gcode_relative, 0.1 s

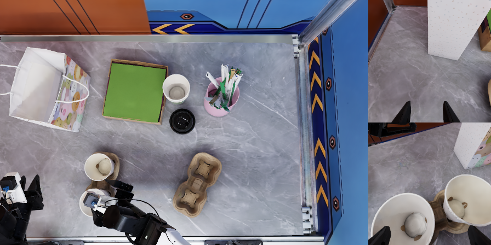R 199 114 145, 35 72 -60, 90 -44 1, 92. L 248 336 152, 81 5 -58, 7 -100 0, 38. Camera 288 -137 1152, 14 0 -99, -1 -100 0

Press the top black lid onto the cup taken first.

T1 G91 G1 X16.6 Y-21.7 Z-0.8 A-0.8 B0.7 C-3.4 S93.1
T2 G91 G1 X0.0 Y0.0 Z0.0 A0.0 B0.0 C0.0 S38.5
